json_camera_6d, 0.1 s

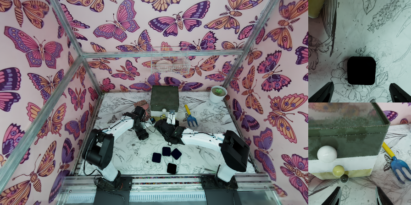R 110 117 851, 15 -38 91, 99 11 -12, 51. L -78 209 900, 23 51 83, 45 70 -55, 81. Camera 898, -2 -63 -78
{"right": {"position": [0.110, 0.117, 0.851], "rotation": [0.057, -0.919, -0.390, 0.987, 0.111, -0.117], "gripper": 0.051}, "left": {"position": [-0.078, 0.209, 0.900], "rotation": [0.865, -0.498, 0.064, 0.445, 0.703, -0.555], "gripper": 0.081}}

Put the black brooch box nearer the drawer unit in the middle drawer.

{"right": {"position": [0.111, 0.120, 0.845], "rotation": [0.058, -0.923, -0.381, 0.988, 0.107, -0.109], "gripper": 0.050}, "left": {"position": [-0.077, 0.211, 0.903], "rotation": [0.866, -0.495, 0.070, 0.445, 0.700, -0.558], "gripper": 0.081}}
